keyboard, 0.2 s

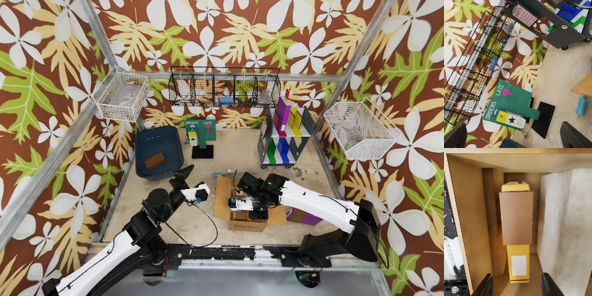R 137 753 268, -8 100 1, 7 -1 100, 42. L -93 602 354, 54 9 84, 39 85 -34, 83. Camera 880, 1 77 63, 100 -1 0

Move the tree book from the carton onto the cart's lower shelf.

R> f10 q1 x1
